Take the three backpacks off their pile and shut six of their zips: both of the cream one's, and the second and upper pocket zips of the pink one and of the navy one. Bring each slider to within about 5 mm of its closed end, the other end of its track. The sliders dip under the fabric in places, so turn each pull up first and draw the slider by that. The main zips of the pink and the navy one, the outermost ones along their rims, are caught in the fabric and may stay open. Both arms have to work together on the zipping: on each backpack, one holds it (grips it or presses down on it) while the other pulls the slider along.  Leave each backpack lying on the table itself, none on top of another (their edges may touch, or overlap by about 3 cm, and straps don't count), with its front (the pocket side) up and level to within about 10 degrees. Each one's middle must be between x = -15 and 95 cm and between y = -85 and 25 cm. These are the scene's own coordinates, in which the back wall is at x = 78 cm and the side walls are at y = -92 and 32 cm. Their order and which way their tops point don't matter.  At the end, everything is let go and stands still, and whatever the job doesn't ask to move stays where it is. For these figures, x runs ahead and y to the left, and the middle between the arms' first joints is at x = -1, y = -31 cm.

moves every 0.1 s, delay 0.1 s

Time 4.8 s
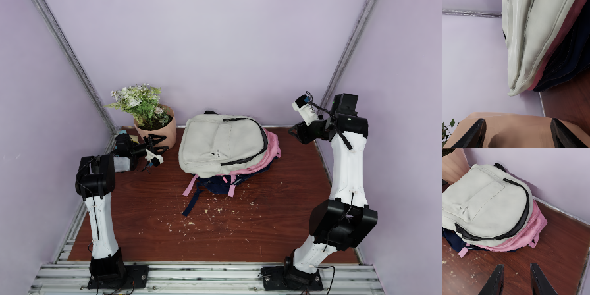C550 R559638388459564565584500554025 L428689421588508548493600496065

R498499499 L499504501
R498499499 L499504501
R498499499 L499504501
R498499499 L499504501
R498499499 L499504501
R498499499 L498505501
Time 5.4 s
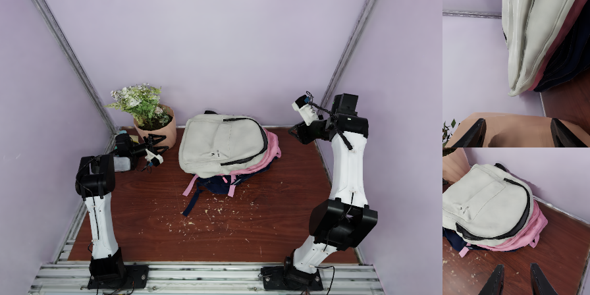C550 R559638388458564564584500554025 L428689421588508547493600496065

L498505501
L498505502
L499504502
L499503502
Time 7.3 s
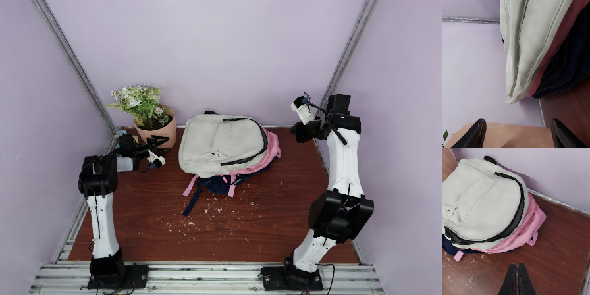C550 R561647395464569562588504547000 L433691420590508543493600497065

R508539530493519495500 L525511491499505500500
R508540530494520495500 L522508493499505500500
R507540528494520495500 L520506494500505500500
R504543526496519495500 L522503495500506500500
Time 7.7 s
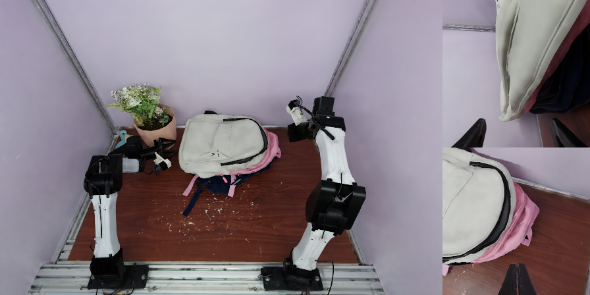C550 R562658403476576561594504533000 L440694418592509538493600495065

R502544524497517495500 L525500496501508500500
R501536518499514496500 L522498496501507500500
R498531515500511497500 L515498496501506500500
R497526511502508497500 L509500494500504500500
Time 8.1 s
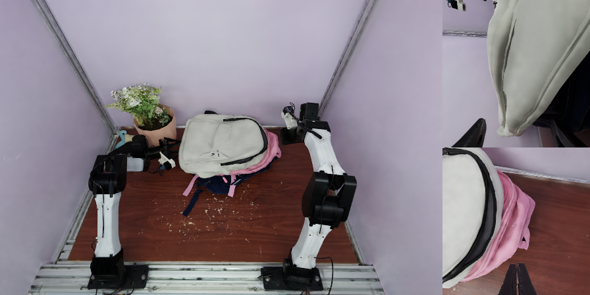C550 R562671408486580559598503520000 L446695418594509534492600496065

R495525509502506498500 L505501495500503500500
R495519507502505498500 L505500495500503500500
R495515506502504498500 L505500495500503500500
R495514505502503498500 L505500495501503500500
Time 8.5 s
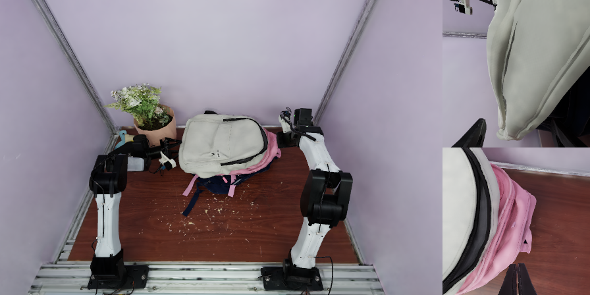C550 R560677409488580559599502516000 L447695418594509533492600496065

R495516503502503498500 L505499495501503500500
R495516502501502498500 L505499495501503500500
R495513501 L505499495501503500500
R495511502502502499500 L505499495501503500500
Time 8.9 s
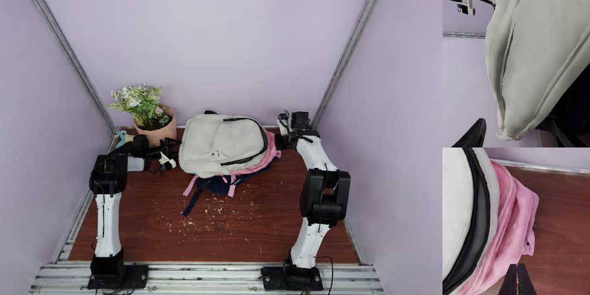C550 R559681409489580559599502516000 L447695418594509533492600496065

R495512502502502499500 L504499495501503500500
R495511501 L504499495501503500500
R496507501 L505499495501503500500
R497504502501502498500 L505499495501503500500
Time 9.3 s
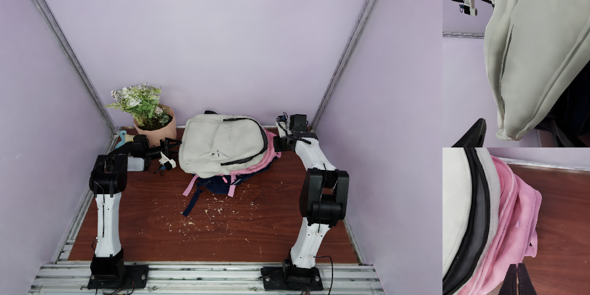C550 R558684409489579560599502516000 L447695418594509533492600496065

R497503501501502498500 L505498495500503500500
R498503501 L505498496500503499500
R498503501 L505498496501503499500
R498503501 L505497496501503499500
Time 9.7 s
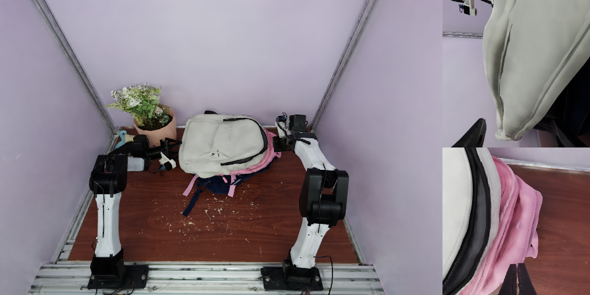C550 R558684409489579560599502516000 L447695418594509533492600495065

R498503501 L505498495501503499500
R498503501 L505497495501503499500
R498503500 L505497495501503499500
R499502499 L504497495
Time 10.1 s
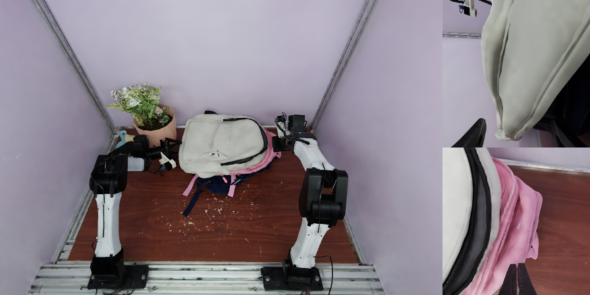C550 R557685410490579560599501515000 L447695418594509533492600496065

R501500500 L504497495
L504498496
L504498496
L504499497
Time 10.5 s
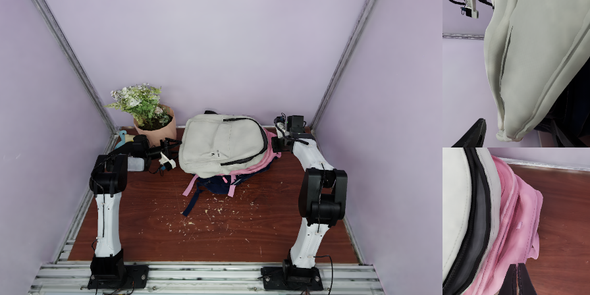C550 R557685410491579560599500514000 L447695417594509532492600496065

L504499497
L504499497
L504498497
L504498497
L504498497
L503498497
L503499497
L503499497
L503499498
L503499498
L503499498
R495502501 L503499498
R491505502 L503499498
R481505502 L512499497
R474504502 L521499497
R480502502 L518500498
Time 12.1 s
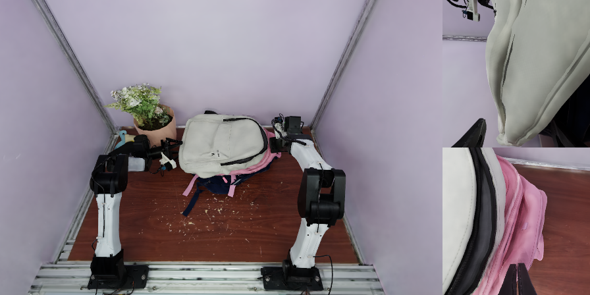C550 R554686410491579560599500515000 L449695417595508530493600497065

R482501502 L518501500
R486502502 L516502501
R484502502 L520501501
R485502502 L519502500
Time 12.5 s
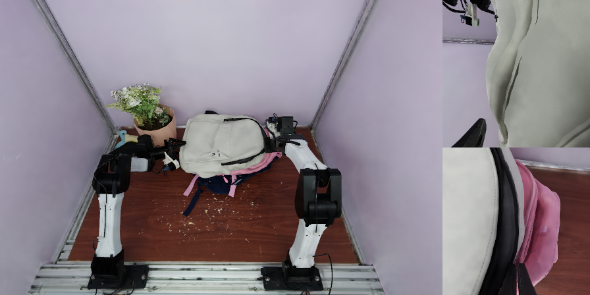C550 R550686410493579561599499513000 L452694416595508530493600497065

R481502502 L517502499
R477502502500497503500 L516502498
R474502502500496503500 L515502497
R472502502500495504500 L515502497
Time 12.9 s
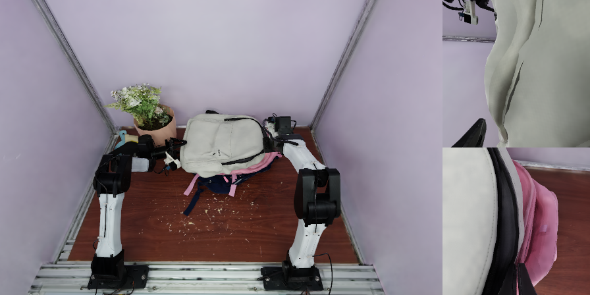C550 R549686410497579561599497510000 L453694417595508531493600496065

R474503501499496503500 L515502497
R476503501498496503500 L514502497
R476503501499496503500 L514502497
R478503501499495504500 L515502497
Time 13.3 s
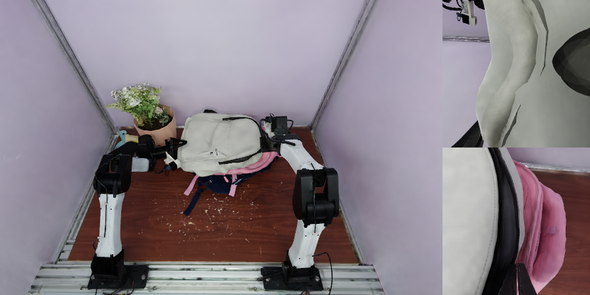C550 R547686411497578562600496509000 L453694417595508532493600496065

R479503501499494504500 L515502497
R479503501499494504500 L514502497
R479503501498494504500 L514502497
R479503501498494504500 L515502497
R480503501499494504500 L514502497
R480503501499494504500 L514502497
R480503501498494504500 L514502497
R480503501499494504500 L515502497
R480503501499494504500 L514502497
R480503501499494504500 L514502497
R480503501499494504500 L515502497
R480503501499494504500 L515502497
R481503501499494504500 L514502497
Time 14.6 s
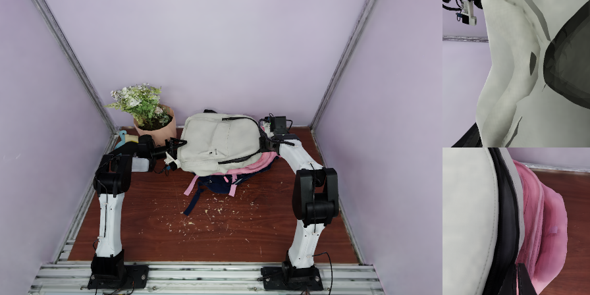C550 R546686411498578562600496509000 L453694417595508532493600497065

R482503501498495504500 L514502497
R483503500498495504500 L515502497
R484503499498495504500 L515502497
R485504497498495504500 L514502497
